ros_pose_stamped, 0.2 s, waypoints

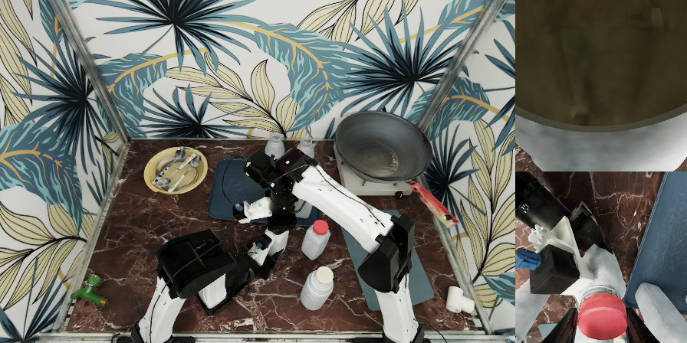R 277 -6 176, 2 3 -100, 99 11 2, 44. L 273 -4 41, 72 -66 -22, -68 -74 -1, 48. Camera -97 51 884, 61 -1 -79, 0 -100 1
right_pose: {position: {x: 0.2775, y: -0.0057, z: 0.1756}, orientation: {x: -0.666, y: -0.746, z: -0.019, w: 0.005}}
right_gripper: {position: 0.0443}
left_pose: {position: {x: 0.2733, y: -0.0039, z: 0.0409}, orientation: {x: 0.726, y: -0.287, z: 0.583, w: 0.224}}
left_gripper: {position: 0.0476}

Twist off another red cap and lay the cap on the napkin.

right_pose: {position: {x: 0.2768, y: -0.0081, z: 0.1864}, orientation: {x: -0.664, y: -0.747, z: -0.031, w: 0.001}}
right_gripper: {position: 0.0000}
left_pose: {position: {x: 0.2742, y: -0.0047, z: 0.0428}, orientation: {x: 0.724, y: -0.286, z: 0.586, w: 0.225}}
left_gripper: {position: 0.0042}
